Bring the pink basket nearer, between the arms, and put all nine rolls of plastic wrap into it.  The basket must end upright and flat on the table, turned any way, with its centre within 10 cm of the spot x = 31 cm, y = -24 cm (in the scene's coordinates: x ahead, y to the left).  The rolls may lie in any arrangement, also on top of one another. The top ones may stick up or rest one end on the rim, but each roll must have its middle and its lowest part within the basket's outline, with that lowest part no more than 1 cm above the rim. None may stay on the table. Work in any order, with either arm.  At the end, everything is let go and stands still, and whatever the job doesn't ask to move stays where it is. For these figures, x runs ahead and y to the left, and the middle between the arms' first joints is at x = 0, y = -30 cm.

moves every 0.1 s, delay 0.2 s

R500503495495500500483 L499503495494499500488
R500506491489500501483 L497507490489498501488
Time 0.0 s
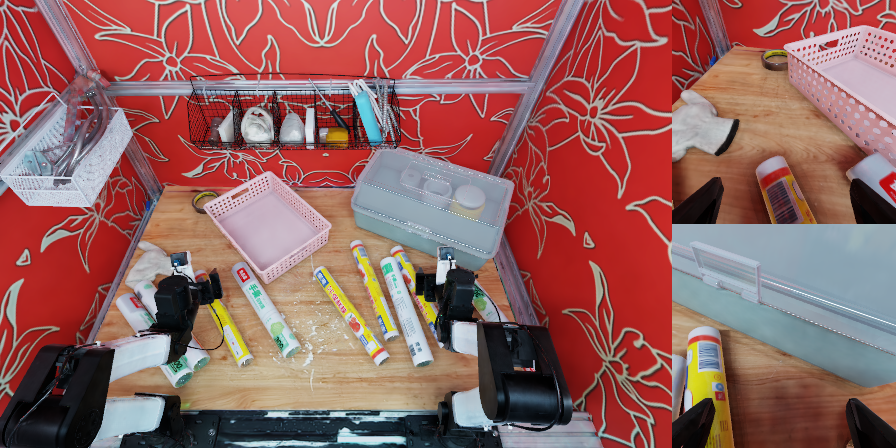C550 R568701377509542590599489496092 L405699374483540590598502518093

R496496483483500502477 L494495481484492500484
R493484479480501503486 L490481476482485499490
R479465476478498504493 L502464469480478494494
R465460472475495505500 L513461461477474491500
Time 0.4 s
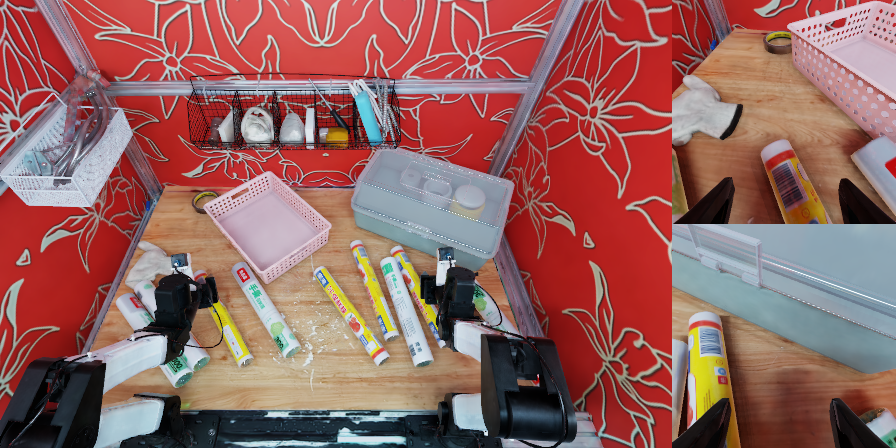C550 R567698374508551586599489497062 L405697371480550584598503521072

R446471468468489505500 L537475457469475486500
R436485465463485504500 L549488455464475483500
R431503459458482502500 L557502456461476482500
R432513455456482499500 L558506455461476481500
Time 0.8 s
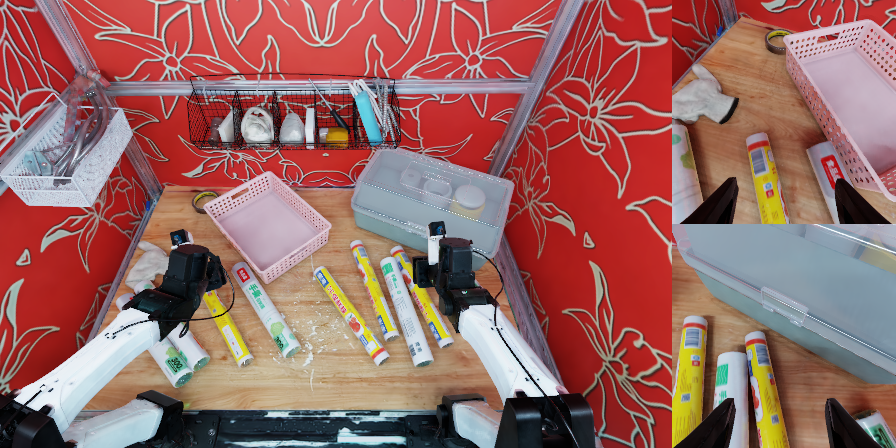C550 R550678372494564576599494513062 L422679367481568571594492534071

R434514453456481496500 L549503462469479483500
R436509454458480494500 L544498470475483484500
R439503463464481493500 L527498478483488490500
R443499471470482492500 L517498485489492494500
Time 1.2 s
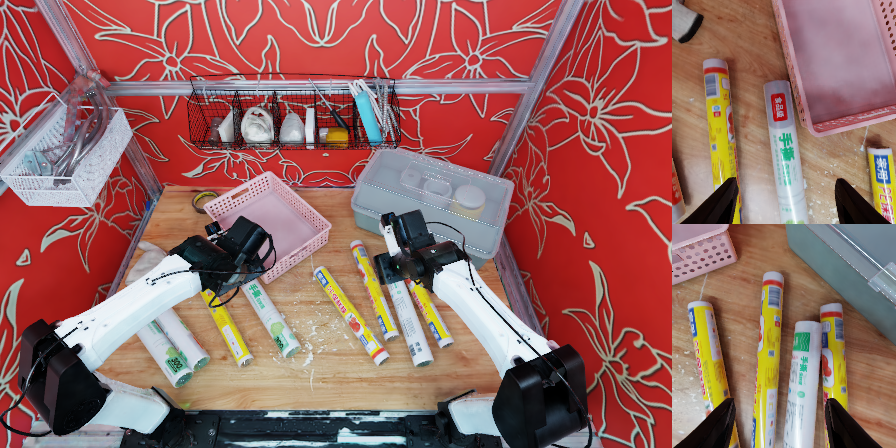C550 R522678364481590540592501540062 L446678360489590542585487551071

R455498480478487494500 L505500488493494498500
R466498487485491496500 L500500491495496500500
R485500487490496497500 L498499494497498501500
R495500488493499498500 L498498496498499502500
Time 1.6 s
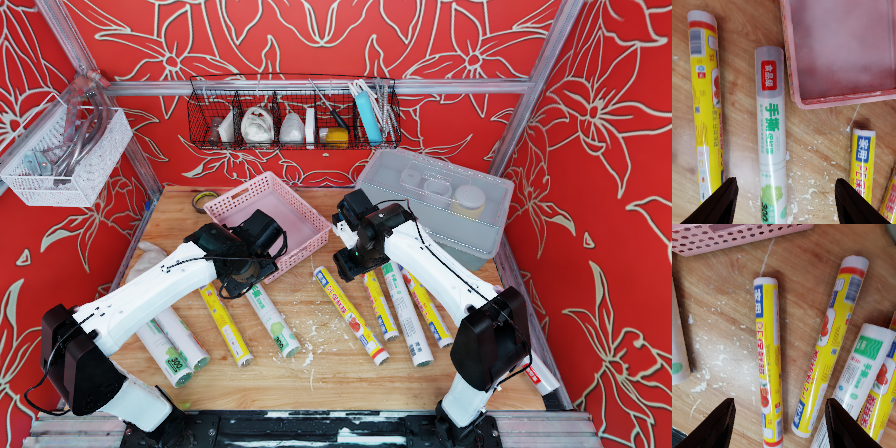C550 R506677363481596521585505553062 L449678358491593536582486556071

R501500489494500499500 L498498497498499502500
R501500492495500499500 L498498497
R500499494496500500500 L498499497
R499499495497500500500 L498500498
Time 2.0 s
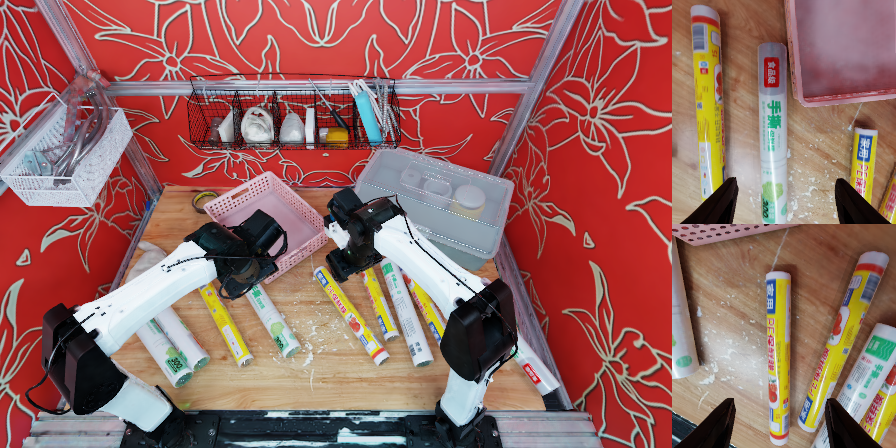C550 R505677361482597518584506554062 L449678357490593535581487557071

R499500495
R500501496
R500501498
hold
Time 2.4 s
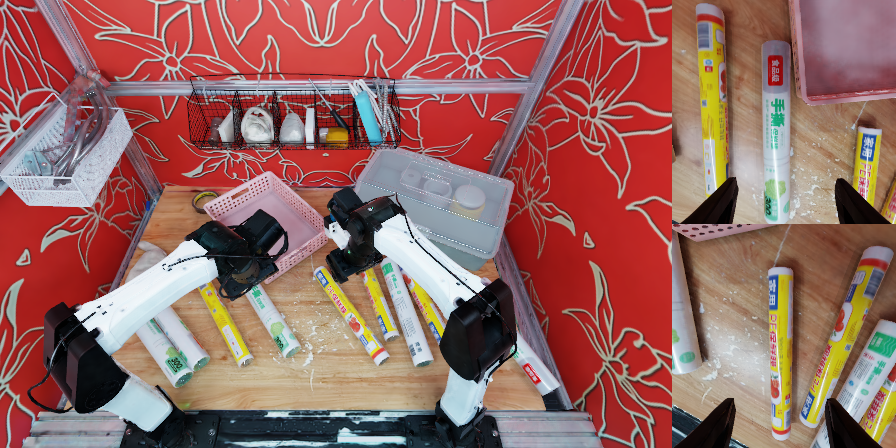C550 R505677360482597516584507554062 L449678356489594534581489557071

hold
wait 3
R494505505506501504500 L500503516513496502500
R489510510513502507500 L501506530525492503500
R491530503512501507500 L505530526525493505500
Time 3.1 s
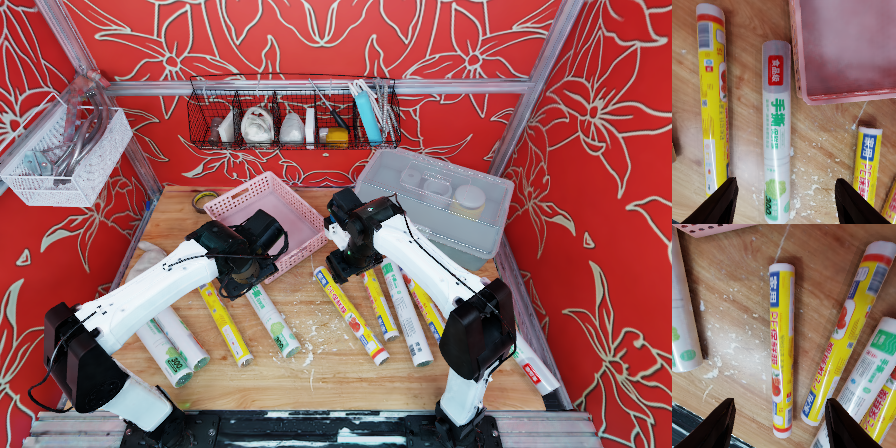C550 R505677360482597515584507554062 L449678357489593535581488558071

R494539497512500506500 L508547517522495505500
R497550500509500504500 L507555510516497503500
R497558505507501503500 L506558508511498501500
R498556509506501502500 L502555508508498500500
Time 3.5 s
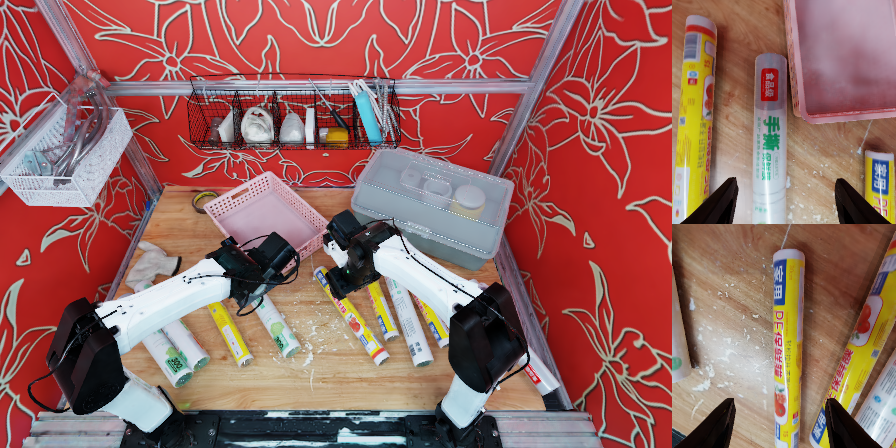C550 R504693355479596517583508555062 L450693359480585549581486557071

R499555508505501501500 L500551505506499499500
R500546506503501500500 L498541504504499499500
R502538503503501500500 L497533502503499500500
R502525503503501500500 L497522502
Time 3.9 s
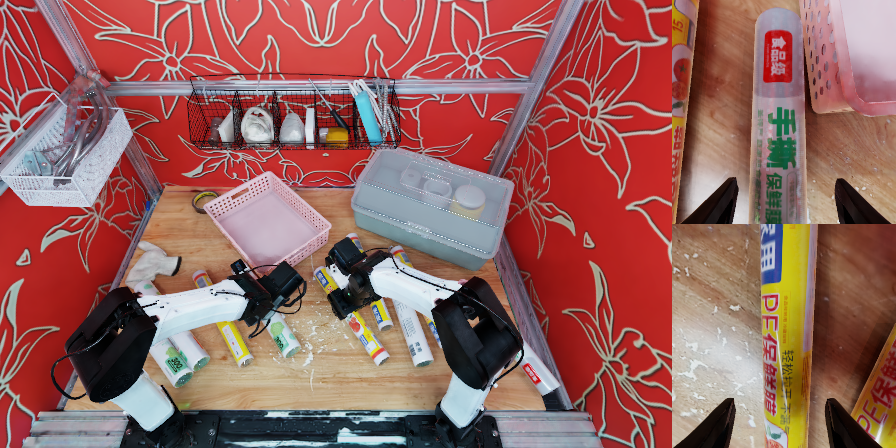C550 R505712354480597516584508554062 L448712359477583550581488558071

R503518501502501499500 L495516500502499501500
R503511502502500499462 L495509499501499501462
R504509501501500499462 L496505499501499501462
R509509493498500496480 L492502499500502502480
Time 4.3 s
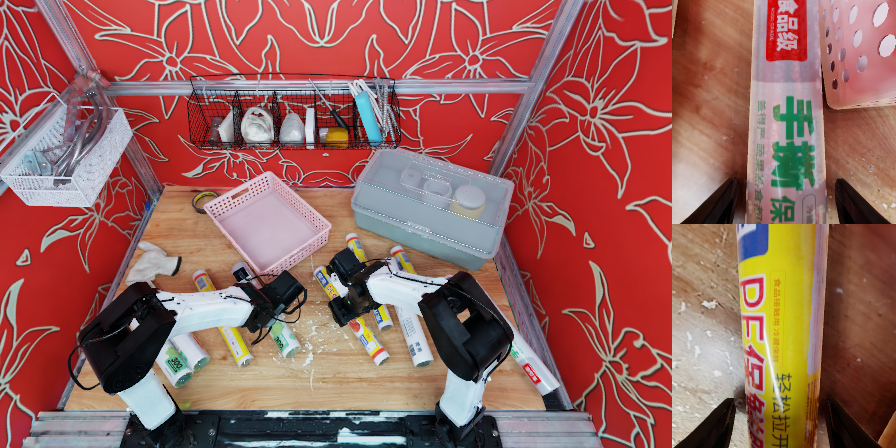C550 R505717355480596518584508554044 L449717359477583551581487558053

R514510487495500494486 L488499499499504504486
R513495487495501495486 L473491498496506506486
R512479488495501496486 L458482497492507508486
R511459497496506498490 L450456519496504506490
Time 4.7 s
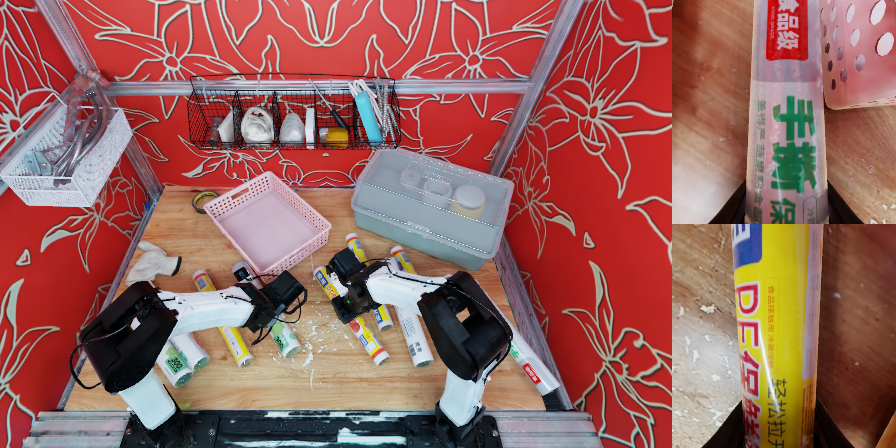C550 R505717355480596518584507554039 L448717359477583550582489556047

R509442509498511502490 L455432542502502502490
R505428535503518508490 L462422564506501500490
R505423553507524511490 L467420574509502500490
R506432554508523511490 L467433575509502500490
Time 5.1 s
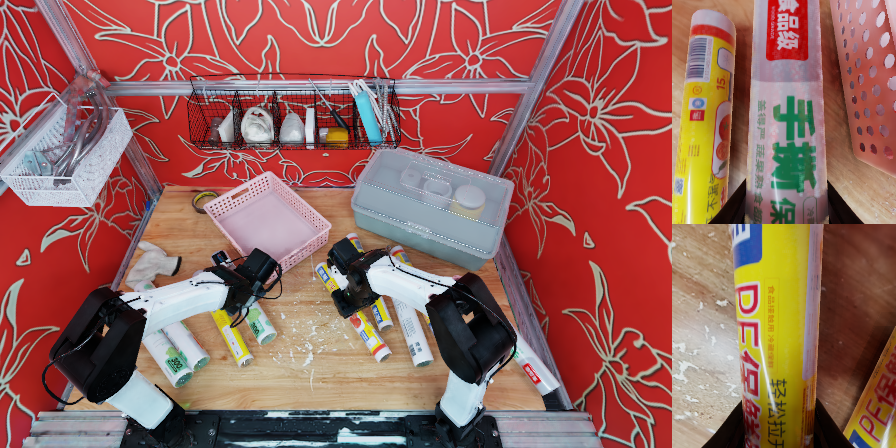C550 R505704358481597516588509547039 L431702370472583547580494559047

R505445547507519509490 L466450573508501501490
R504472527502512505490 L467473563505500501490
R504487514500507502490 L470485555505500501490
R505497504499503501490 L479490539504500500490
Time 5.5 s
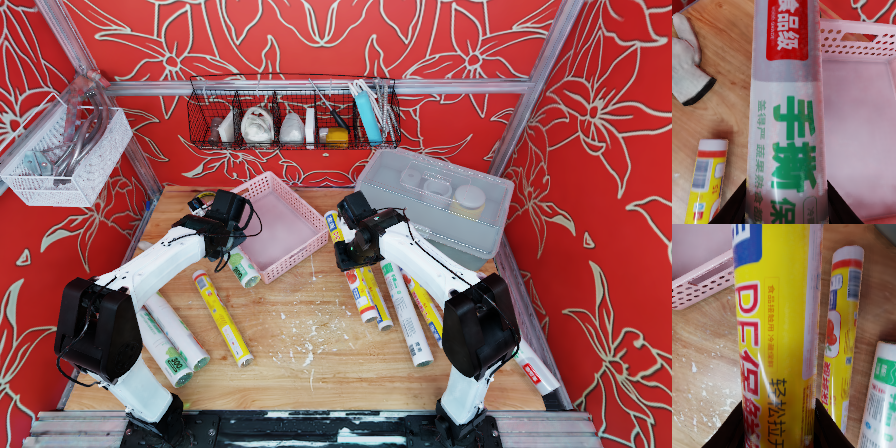C550 R505683376474591532594516530039 L419684395470578554577487562047

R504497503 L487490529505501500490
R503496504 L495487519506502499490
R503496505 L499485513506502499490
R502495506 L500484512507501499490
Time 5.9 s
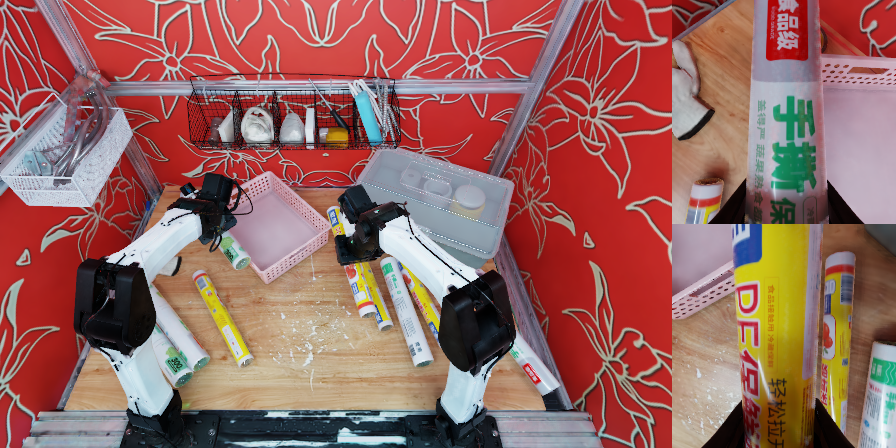C550 R505683375475592530595517528039 L413686403467579552576490564047

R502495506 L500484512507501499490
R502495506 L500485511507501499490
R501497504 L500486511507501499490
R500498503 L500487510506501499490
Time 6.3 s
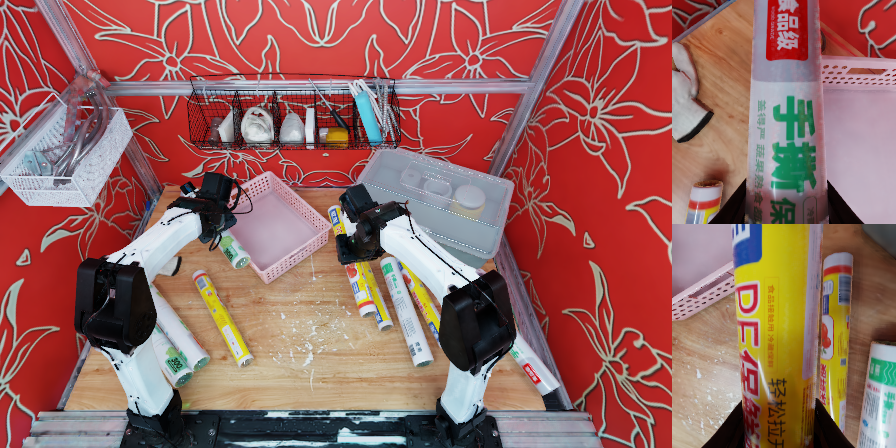C550 R506683376475592530595517527039 L413685404468579552577490563047

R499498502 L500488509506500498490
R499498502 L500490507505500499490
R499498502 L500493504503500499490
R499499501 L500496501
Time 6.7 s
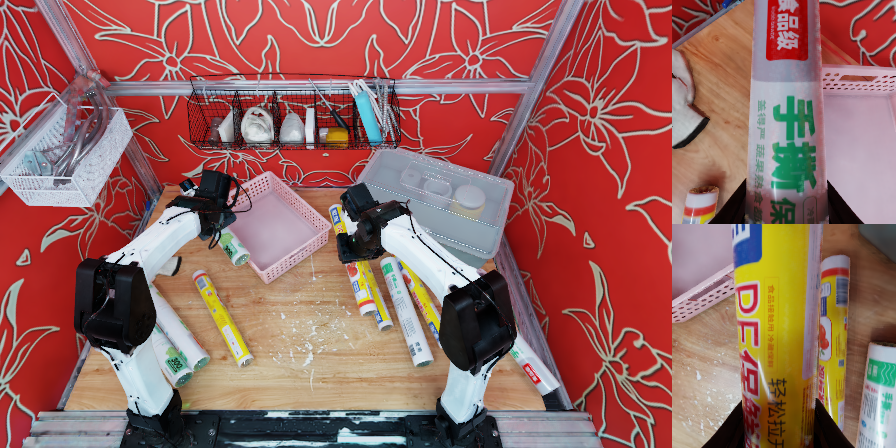C550 R506682376475592531595517527039 L413683406468577556577486562047

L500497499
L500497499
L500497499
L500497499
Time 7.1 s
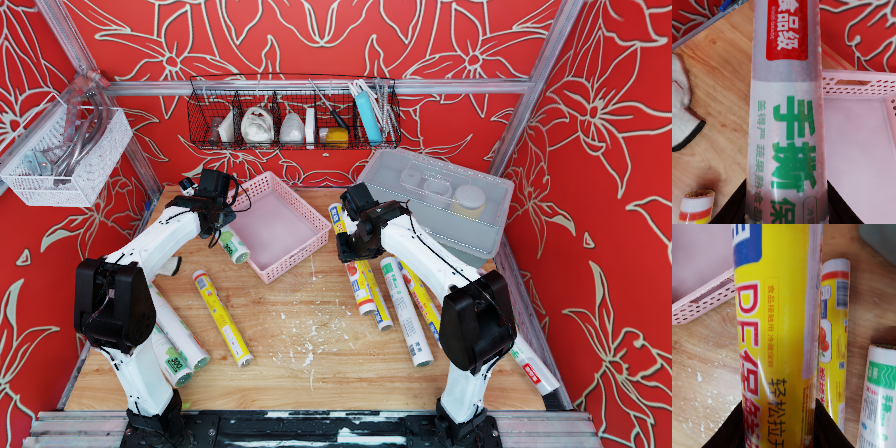C550 R506682377474591531595517527039 L413683407469576556577486562047

L500497499
L500497499
L500498499
L500498499
L500498499
L500498499
L498502491494496506490
L497506483487491512490
L510516497484489517490
L525533513481488521490
L545563516480494518490
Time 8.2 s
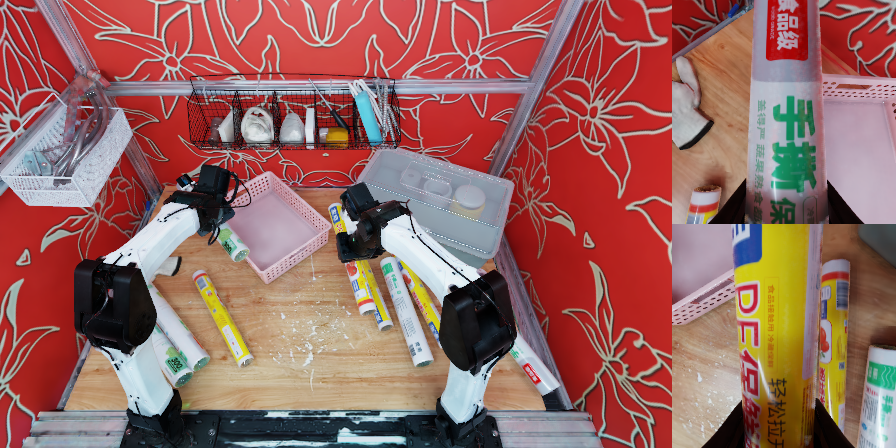C550 R506682377474591531595517527039 L414677407463576554574490566047

L553582506481498515490
L532583496482499508490
L511572501487499502490
L491562500488497500490
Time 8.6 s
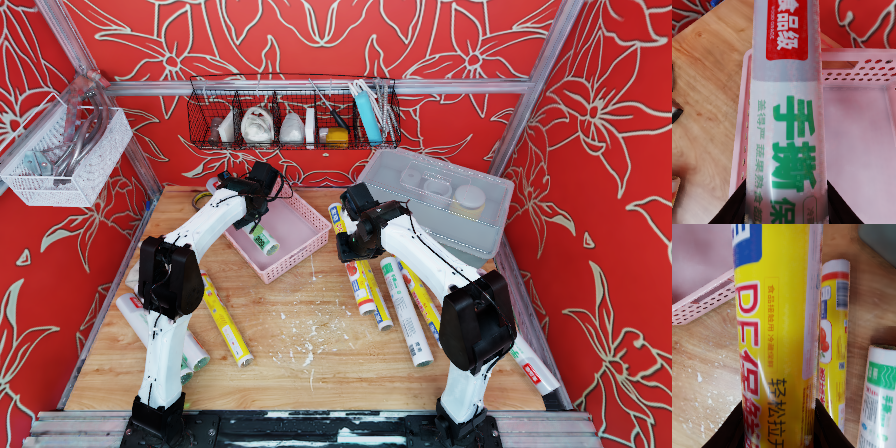C550 R506682377474591531595517527039 L434694415456578544576505565047

L483560498488497499490
L486556495487498500490
L492555491487500501490
L495549488488501502490
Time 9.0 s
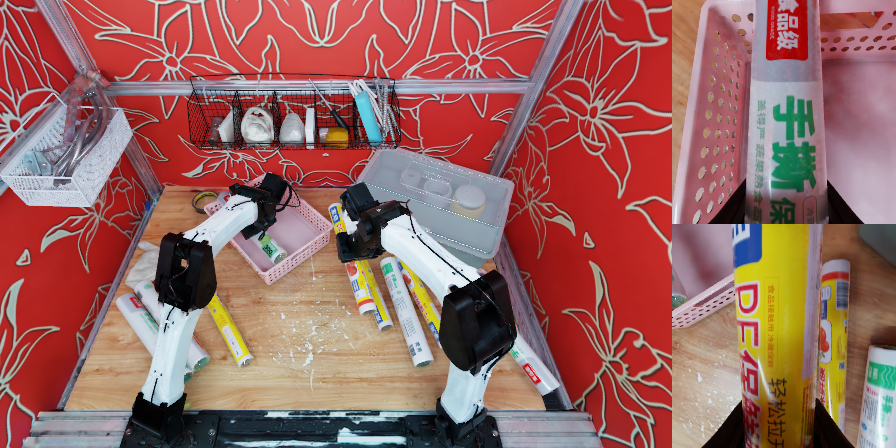C550 R506682377474591531595517527039 L431705417458582539574506567047

L495542488489501503490
L494536488490500504514
L494533488490500504511
L492531481487500506509
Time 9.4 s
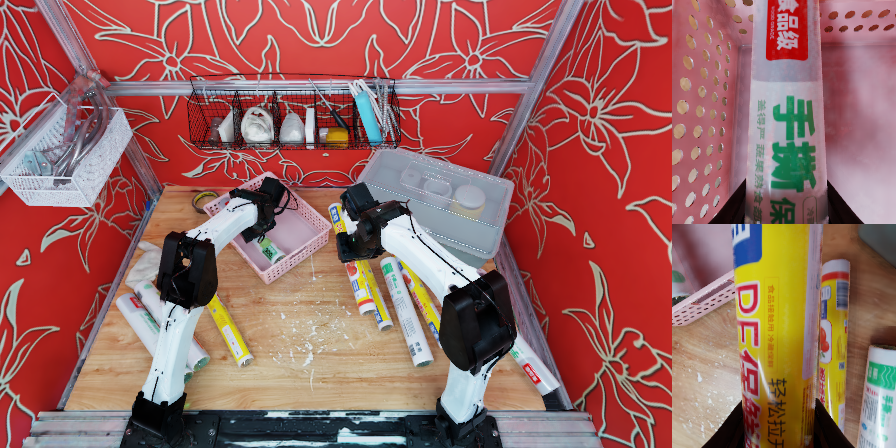C550 R506682377474591531595517527039 L432709418460583538574506566049

L489530474483500507500
L488514470482500507500
L487499468481500507500
L488485469481500507500
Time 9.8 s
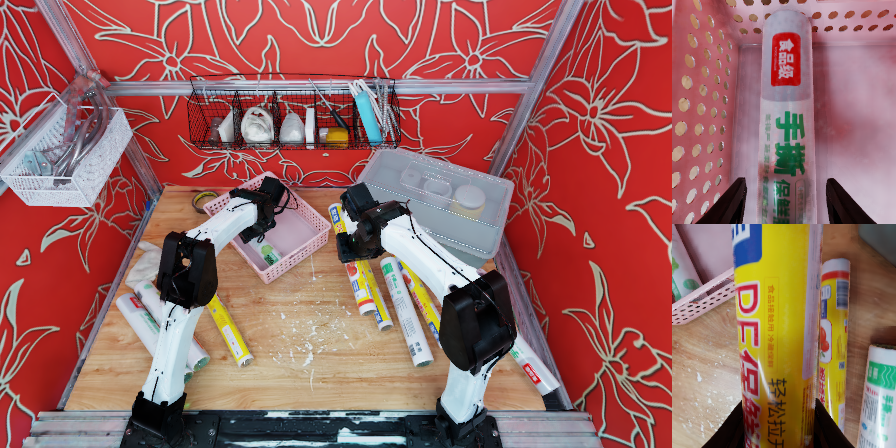C550 R506682377474591531595517527039 L431708417459584537574507566059

L489475470481500507500
L491465477488501501488
L492464483494502495488
L484488463490501490487
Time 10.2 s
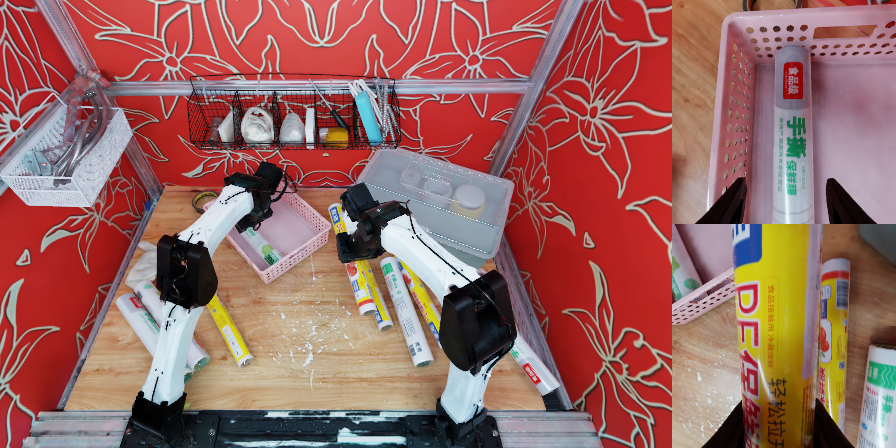C550 R506682377474591531595517527039 L431689417460583539575505567053

L479497446487500486493
L488507429485498483500
L504514428485497481500
L529524438485499482500
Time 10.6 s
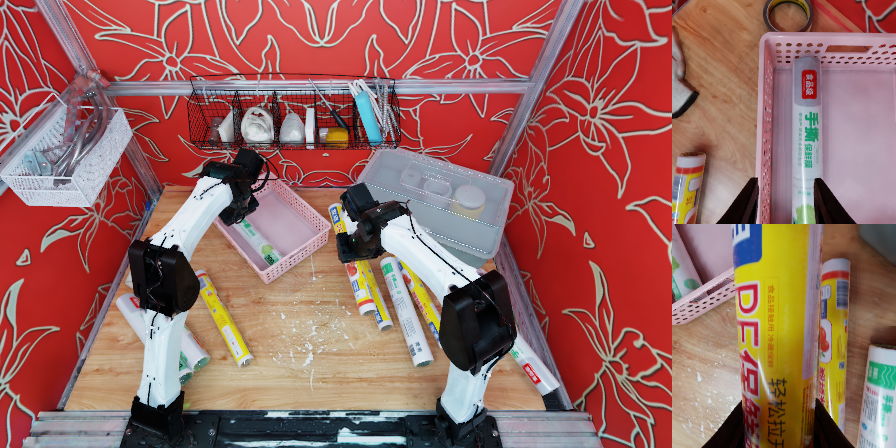C550 R506682377474591531595517527039 L424679402472590535573497568041

L545529448484501484500
L548529463486503489500
L542527471487504493500
L523524477488502497500
